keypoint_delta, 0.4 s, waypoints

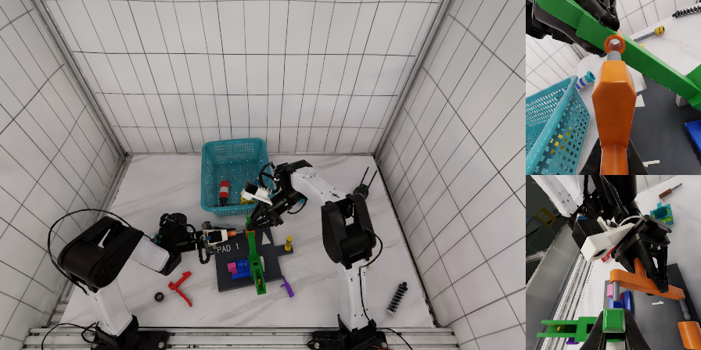R -35 719 411, -79 43 -43, -18 50 84, 14. L -98 795 424, 92 22 32, 18 47 -86, 16. Camera 886, 0 76 65, 100 0 0

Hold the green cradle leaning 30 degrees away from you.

R500500500497507512503493488 L503499500497492514503507486
